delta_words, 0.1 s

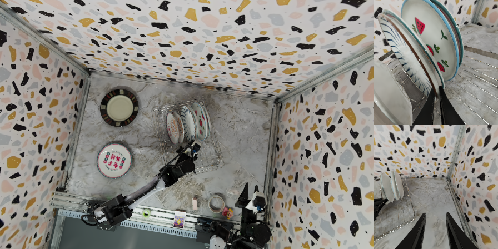R 268 823 -161, 25 38 89, 97 -4 -25, 36. L 29 1007 33, 41 45 79, 82 20 -54, 8. Camera 1119, 0 99 12, 100 0 0

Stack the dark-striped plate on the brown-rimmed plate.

R right 0 tipaway 0 open 1 L left 4 up 10 near 2 tipaway 2 tipright 5 close 8
